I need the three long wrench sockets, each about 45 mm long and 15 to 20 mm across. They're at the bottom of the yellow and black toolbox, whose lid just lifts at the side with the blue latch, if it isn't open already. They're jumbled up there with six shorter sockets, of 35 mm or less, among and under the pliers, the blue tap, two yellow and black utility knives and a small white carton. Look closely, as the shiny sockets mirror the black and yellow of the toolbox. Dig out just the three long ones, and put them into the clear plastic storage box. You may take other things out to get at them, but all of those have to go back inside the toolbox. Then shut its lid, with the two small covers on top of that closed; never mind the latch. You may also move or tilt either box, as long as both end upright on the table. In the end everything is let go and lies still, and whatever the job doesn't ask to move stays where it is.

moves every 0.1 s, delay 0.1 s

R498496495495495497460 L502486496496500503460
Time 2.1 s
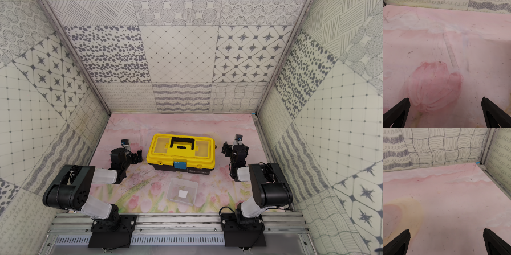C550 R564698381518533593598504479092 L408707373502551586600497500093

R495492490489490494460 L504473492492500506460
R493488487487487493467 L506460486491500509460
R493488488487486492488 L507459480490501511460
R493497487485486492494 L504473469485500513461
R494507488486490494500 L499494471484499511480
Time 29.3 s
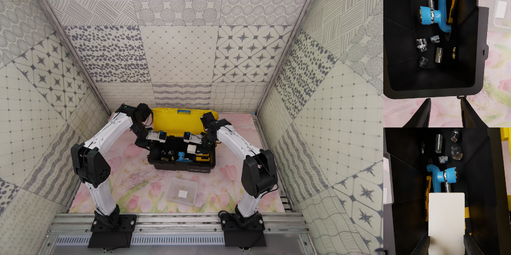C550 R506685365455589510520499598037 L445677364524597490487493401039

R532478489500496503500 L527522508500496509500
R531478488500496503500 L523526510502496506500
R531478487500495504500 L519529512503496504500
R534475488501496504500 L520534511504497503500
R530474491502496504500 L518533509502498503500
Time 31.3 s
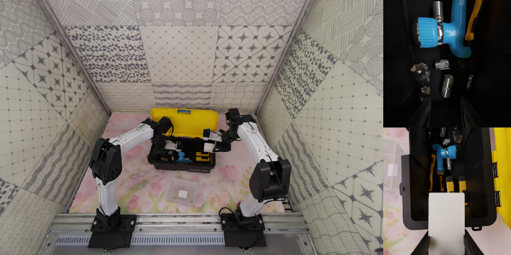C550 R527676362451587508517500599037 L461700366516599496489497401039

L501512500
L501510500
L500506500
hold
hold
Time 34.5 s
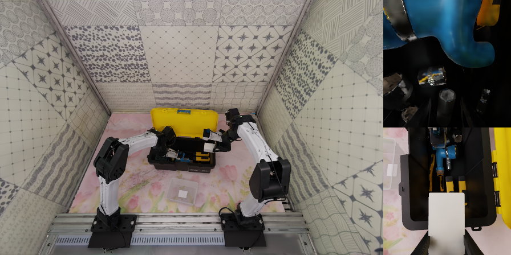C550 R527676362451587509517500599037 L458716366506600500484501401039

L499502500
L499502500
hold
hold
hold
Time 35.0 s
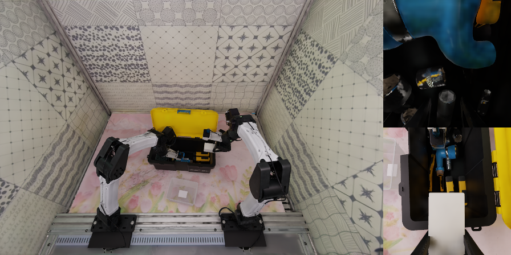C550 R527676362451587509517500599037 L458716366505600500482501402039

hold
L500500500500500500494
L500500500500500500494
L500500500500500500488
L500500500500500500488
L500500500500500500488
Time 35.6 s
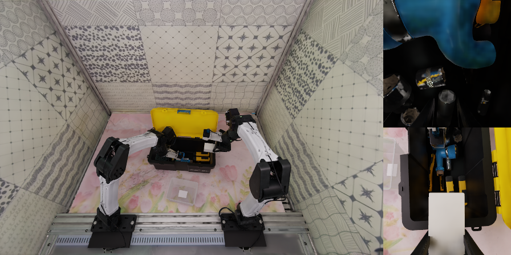C550 R527676362451587509517500599037 L458716366505600500482501402027

L500500500500500500488
L500500500500500500489
L500500500500500500490
L500500500500500500494
L500500500500500500494
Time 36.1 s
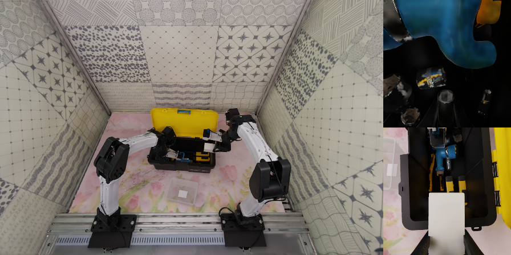C550 R527676362451587509517500599037 L458716366505600500482501402019

L500500500500500500494
L500500500500500500504
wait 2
L501486500
L502472500
L506458500
L512447500
L515441498
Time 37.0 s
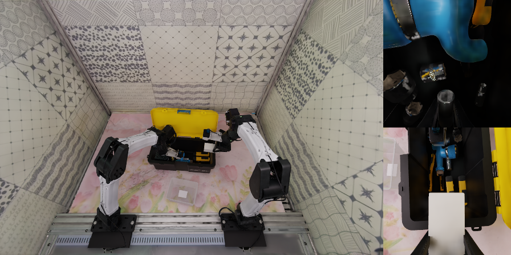C550 R527676362451587509517500599037 L459712366504600499481500402019

L510454495
L509453490
L509452486
L514444485
L512450489503498498500
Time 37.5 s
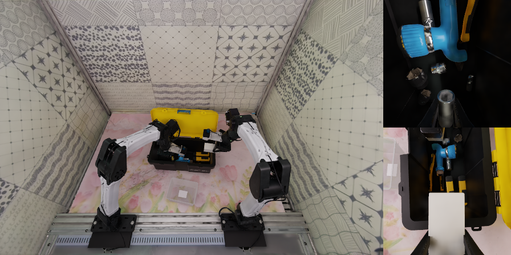C550 R527676362451587509517500599037 L465699364504600498480499402019

L511453482503498498500
L510456475502497499500
L515451471502497499500
L512456479503497498500
L511462475503497498500
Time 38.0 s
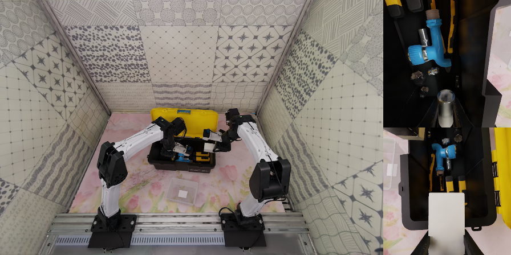C550 R527676362451587509517500599037 L472688357503600498478499403019

L510469469502497499500
L514471462502497499500
L512474469503497498500
R492501500 L511480469502496498500
R484502501 L509487468502496498500
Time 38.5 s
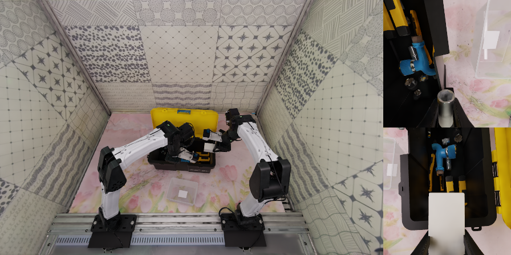C550 R527676362451587509517500599037 L479683345502600499475499403019

R477503503 L511492463501496499500
R480502503 L510491471502497498500
R474502504500501499500 L514493473502496497500
R468502505 L514497474502496497500
R459503506 L516502469502496497500
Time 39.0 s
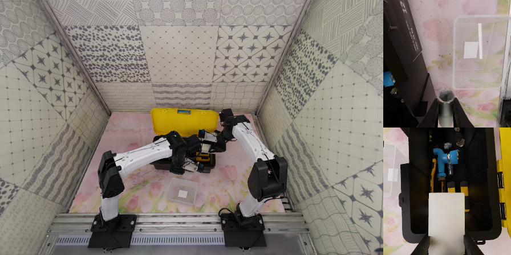C550 R520678362452588506516501599037 L484685333499600497475497403019

R468499507502502501500 L514498476502497497500
R469497510503504501500 L515501477502497496500
R465495510504504502500 L516505479502496496500
R457496511504503502500 L517513474501496497500
R463495509504502502500 L515508479501497497500
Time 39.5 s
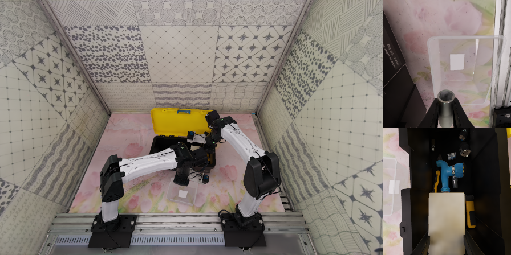C550 R505681361454588504515504599037 L489692320497600496475496403019

R464496511504503502500 L513516485501497497500
R462496511505503502500 L510526491500496497500
R455498512505503502500 L508537491500496498500
R463496510505502502500 L509527494500497498500
R464497511504502502500 L512527496500498496500
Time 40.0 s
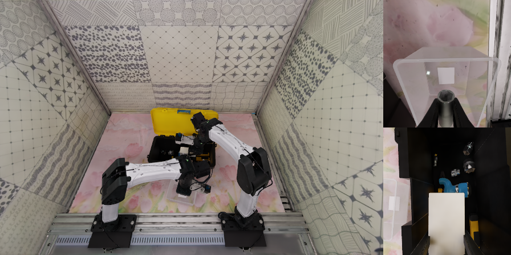C550 R491685361454589503515504599037 L490703315495600496475495403019

R464498513504503502500 L511529500501498495500
R457501515505503502500 L507537500501497496500
R464500511505502502500 L507530500500498497500
R463504510504502502500 L509515501500498496500
R463506513504502503500 L512501502501498495500
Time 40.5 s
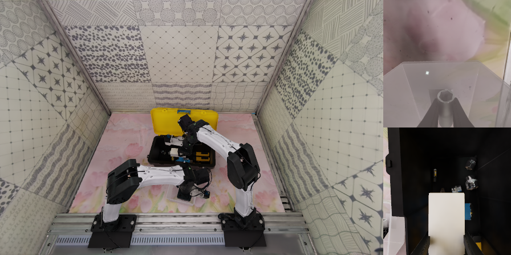C550 R480689362456590503515504599037 L490716314495600496475495403019

R457510516505502503500 L510495502501498495500
R458518514505501504500 L506495501500498497500
R460521513505501504500 L505495500500498497500
R465520513505501505500 L504495500500498498500
R472512514505502505500 L504495500
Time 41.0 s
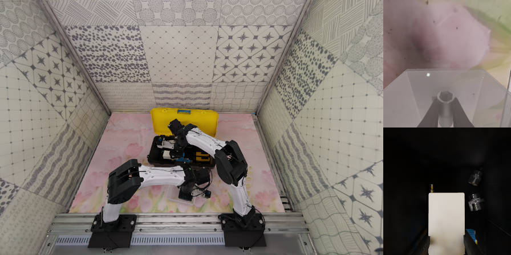C550 R470699364457590503516504599037 L492716314497600497476496403019

R478509512506502505500 L503495499
R482507510506501505500 L503495500
R485509508505501505500 L503495500
R488513505504500503500 L503495500
R489513504503500503500 L503495500
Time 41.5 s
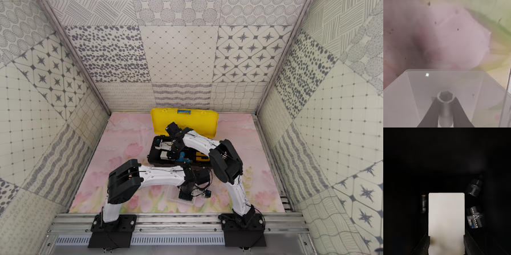C550 R466705367455589506517502598037 L492716314498600496477496403019

R489510503503500503500 L502496500
R489508503503500503500 L501496500
R489507503503500503500 L500497500
R489507503503500502500 L500497500
R490507502502500502500 L500497500
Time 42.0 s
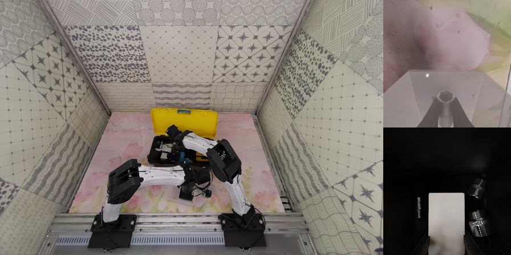C550 R465709367454589507518502598037 L493716314499600496477496403019

R490505501
R491502501
R491500501502500502500
R492499501502500502500
R492500501502500502500
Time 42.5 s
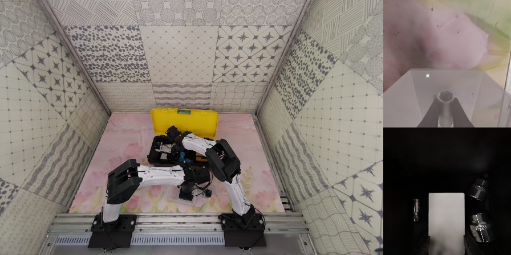C550 R465711367454589507518502598037 L493715314499600497477496403019

R492500501
R493500501
R495500501
R498500501
hold
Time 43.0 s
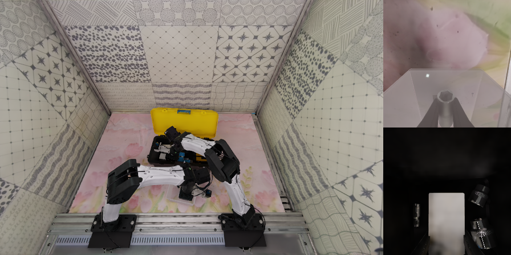C550 R462711367453588508517501598037 L493715314499600497477496403019

hold
hold
hold
R501500500500499500514 L500500500500500500528
R501500500500499500512 L500500500500500500528
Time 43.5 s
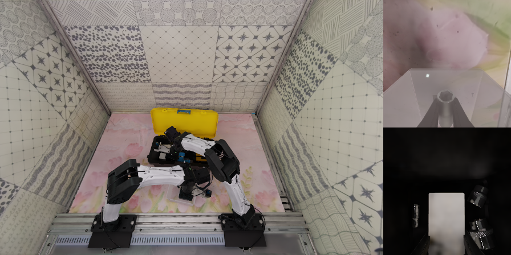C550 R462711367452588508518500598041 L493715314499600497477496403028

R501500500500499500507 L500501500500500500518
hold
hold
hold
R501487499 L500486500
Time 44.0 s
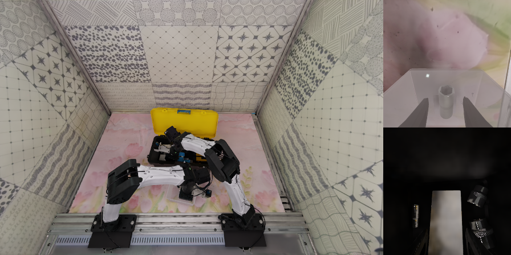C550 R462711367452588508518500598049 L493715314499600497477496403046

R502475499 L501472500
R517464497498498494500 L497453494501500501500
R531453496497497490500 L492441487503500502500
R539460493497496487500 L479455475505499506500
R546472491496496485500 L469473468508498509500
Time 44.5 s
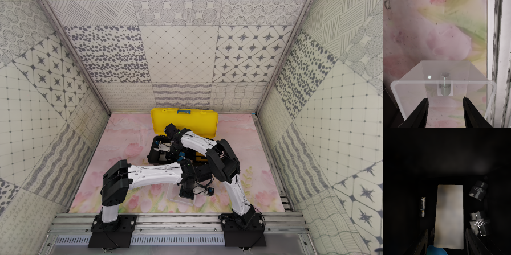C550 R465706366457590504515503599049 L495700312502600498475499403046

R547483488496496484500 L461490466510497512500
R536487490497496488500 L465501477508496512500
R535490491497496488500 L465503483511495510500
R536492492498496489500 L464503485514495508500
R540494492498496487500 L458501482516495507500
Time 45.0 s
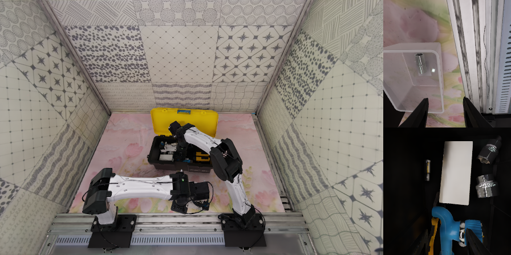C550 R479705363475597496511507599049 L484694297494599508474507404046

R534494493498497489500 L468500485514496505500
R524491493499498492500 L466500491516496503500
R515489495500499496500 L462502494518495502500
R511488496 L455502493521496501500
R509488496 L468500497516497500500
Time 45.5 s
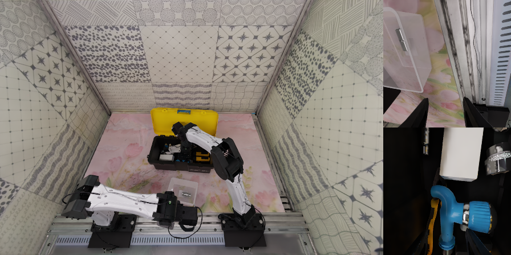C550 R486707362483598493510508599049 L472693288492597522472519406046

R508487497 L468500504518497498500
R508487497 L463502508520497495500
R507488498 L462503508520498495500
R505492499 L461500511521499491500
R503497499 L463499518522499487500
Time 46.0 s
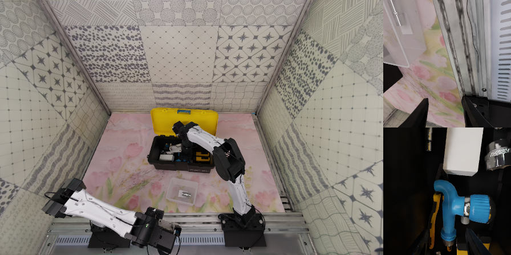C550 R487704362483598494509507599049 L458693283498592539471536412046

R501501499 L470500520519498490500
L472499527516498488500
L474498534515497486500
L473499536514498487500
L480489537505495493500
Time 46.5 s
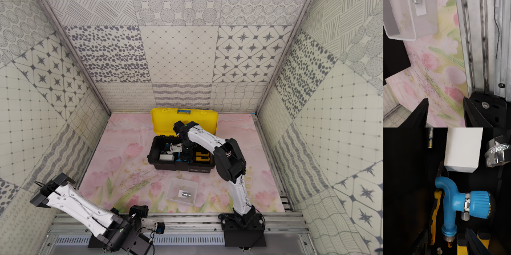C550 R488703361484598494510508599049 L444693289513585551478553418046

L487481540498491500500
L490483535497492504500
L496478528493499507500
L501476523489504508500
L503473525486503507500
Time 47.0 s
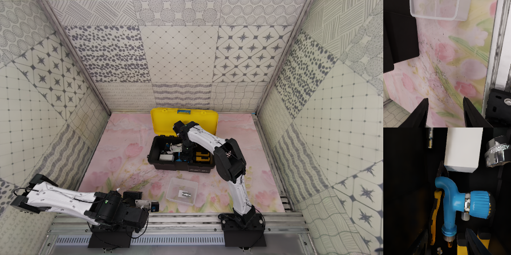C550 R488703361484598494510508599049 L440685302513587547494548413046

L509475526484508506500
L513480526482512506500
L516486524481513506500
L521495521480514504500
L522503517480514502500
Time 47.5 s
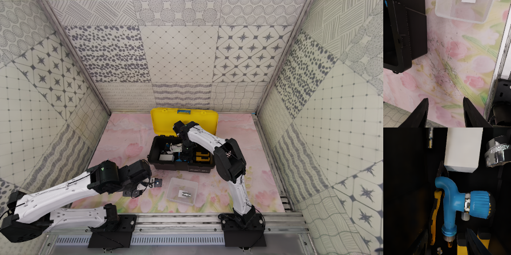C550 R488703361484598494510508599049 L443673316508596527493528404046

L520508515481512501500
L515506509486510500500
L513508506488507500500
L511509504489505500500
L510511506490503501500
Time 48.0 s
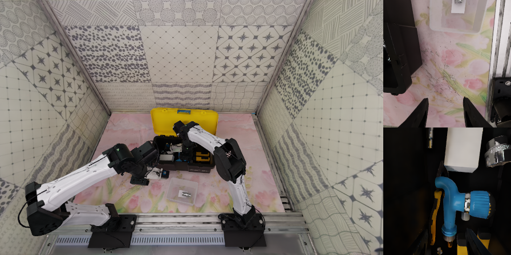C550 R488703361484598494510508599049 L448674321509599510485511402046

L509511507491502501500
L508510507491502501500
L507509507492501501500
L508509507492501501500
L507510505492501501500
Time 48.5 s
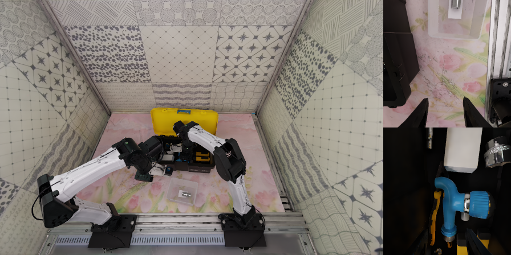C550 R488703361483598494510507599049 L452676324509600501483503401046

L504508504494501501500
L502507503496501501500
L501505502497500501500
L500505502497500501500
L500505502
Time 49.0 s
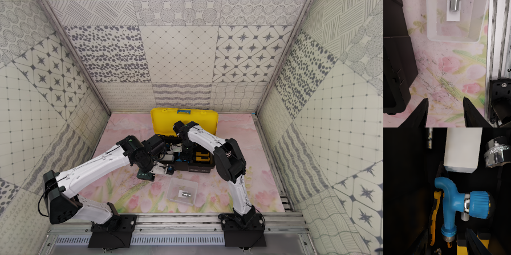C550 R488703361484598494510508599049 L453677325509600498482499402046

L500505502
L500505502
L501503501
hold
hold
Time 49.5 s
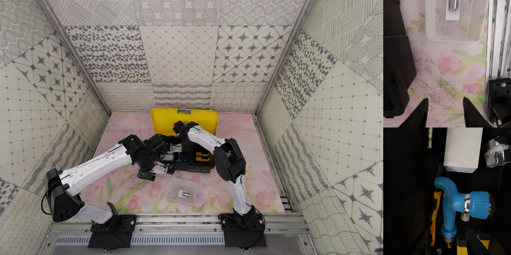C550 R488704361484598494510508599049 L453679325508600495482497402046

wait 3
R501508500500500500495
R501515500500500500495
R502520499500500500492
R502518499499500500492
R501515500500500500492
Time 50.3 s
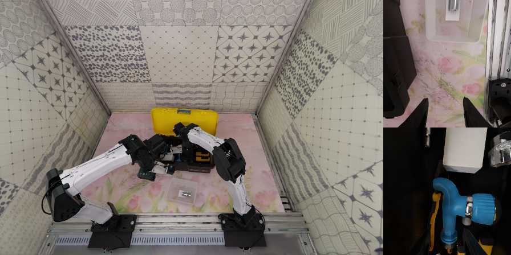C550 R488707361484598494510508599040 L453679325508600495482496402046

R500512502500500500495
R501512500
R502512500
R503512499
R502512499
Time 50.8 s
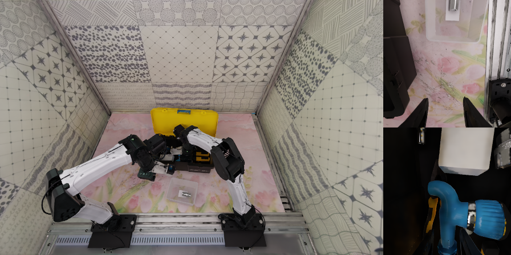C550 R488711361484598494510508599034 L453679325508600495482496402046

R502509499
R502506499
R502503499
R503503499
R502502499
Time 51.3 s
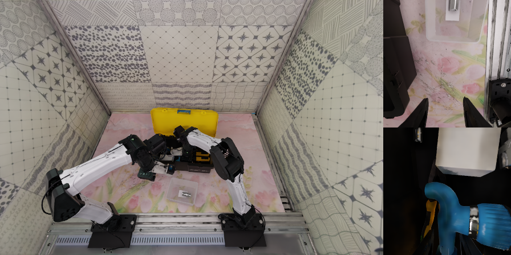C550 R488713361484598494510508599034 L453679325508600495482496402046

R502501499
hold
hold
hold
R501500501500500500466
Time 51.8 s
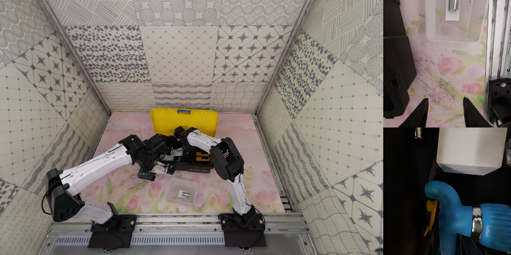C550 R488714361484599494510508599034 L453679325508600495482496402046

R501500500500500500466
R500500500500500500483
R500500500500500500483
R500500500500500500483
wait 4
R500492500
R500485500
R501471500502500501490
R502456501504500503490
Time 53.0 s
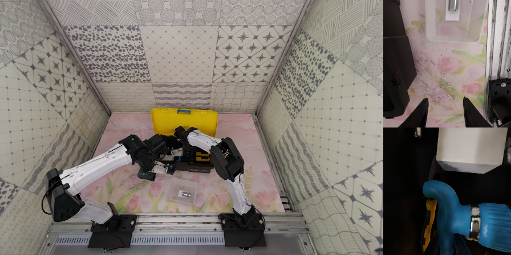C550 R489714361485599493510509599018 L453679325508600495482496402046

R510444503506500505490
R519433504509501506490
R530431505510501507490
R538436503510501507490
R528458499506500504490
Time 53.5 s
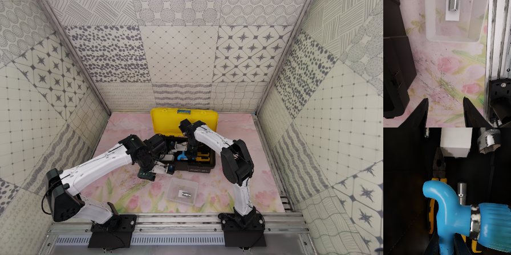C550 R495697362480598499511503599018 L453679325508600495482496402046

R515477495503499502490
R502490494
R498493494
R497491495
R496490497
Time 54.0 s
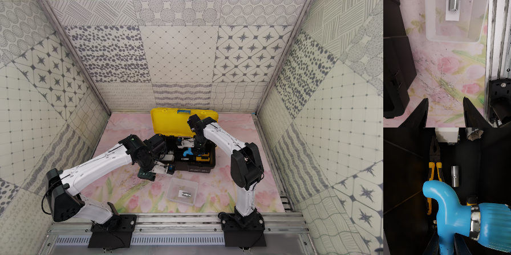C550 R502692363479598502513500599018 L453679325508600495482496402046

R496490497
R497490498
R498492499
R499495500
R499499501
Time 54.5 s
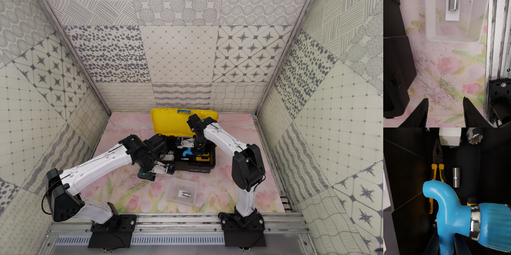C550 R502689362478598503511499599018 L453679325508600495482496402046

hold
hold
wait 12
R511492501 L507499510501499500494
R522484501499499501490 L515498521502499501494
R534478499 L522498530502498501488
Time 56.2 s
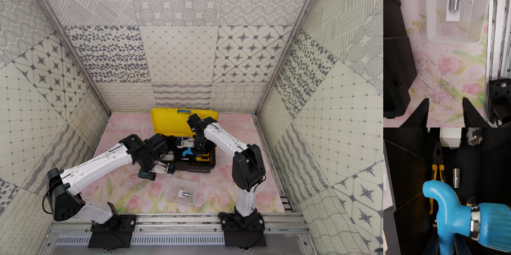C550 R502689362477597503511499599018 L454678326508600495482497402042

R543474496500499502490 L522499534503497502490
R545472491500499503490 L521500534503497502494
R532479489500498502490 L513500524503497502500
R532486485498497502490 L512500524502497502500
R534491484496497502490 L513500527502497502500
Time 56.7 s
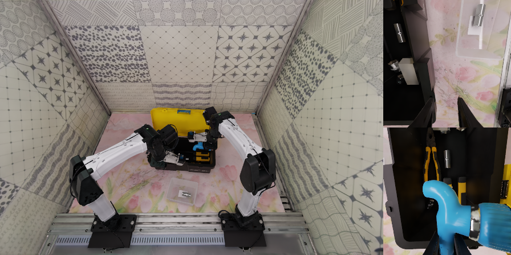C550 R517679364474596507513496599018 L464678338508600498484499401032

R541491482496497502490 L518500535502496501500
R535492484497498501490 L513502527502497501500
R534494482497497501490 L513505523501497502500
R535496481496497502490 L516506523502497503500
R540496480496497503490 L523507529502496503500
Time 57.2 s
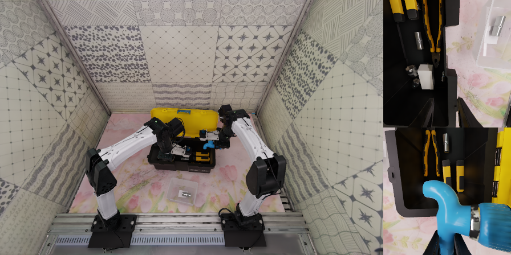C550 R530675363472596507512496599018 L472678349508600500486502401032

R534497482496498502490 L517509522502497503500
R532498481496497502490 L516515516501497503500
R532500481496496503490 L517519512501497503500
R538501480496496504490 L524523516501496502500
R532501482496497503490 L521521511501497502500
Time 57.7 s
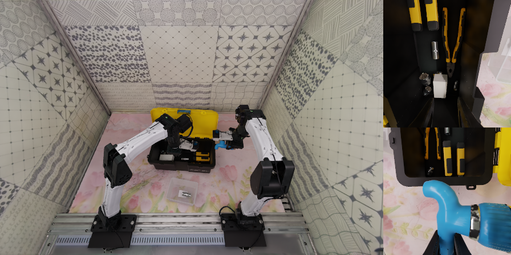C550 R548673362469595508514496599018 L481683359506600503490504401032

R514501482496496502490 L517526511500497499500
R500501484496496502490 L514530513500497497500
R495501485496497502490 L515534517500497495500
R495501486496498502490 L513533512498498496500
R495502486496499502490 L508534510497498496500
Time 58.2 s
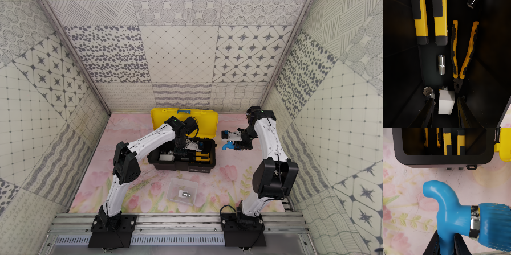C550 R553673361469595508512496599018 L487693363507600503491504400032

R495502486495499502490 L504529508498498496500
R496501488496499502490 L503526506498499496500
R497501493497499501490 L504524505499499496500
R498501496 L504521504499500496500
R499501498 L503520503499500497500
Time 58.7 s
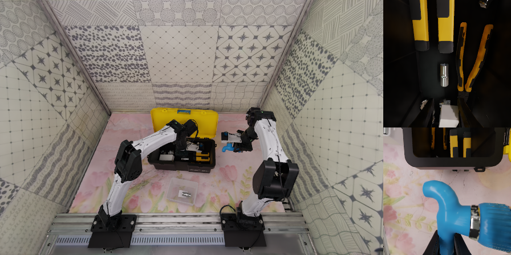C550 R552674358467594504511499599018 L487700365510599502494503400032

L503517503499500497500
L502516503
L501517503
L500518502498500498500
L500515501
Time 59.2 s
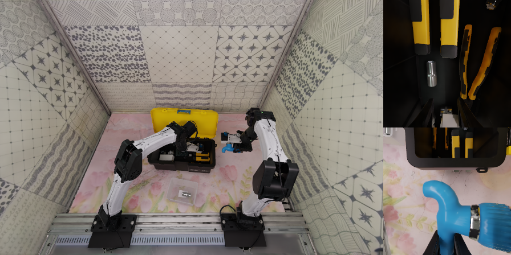C550 R552674357467594503511500599018 L488703367513599503494503400032

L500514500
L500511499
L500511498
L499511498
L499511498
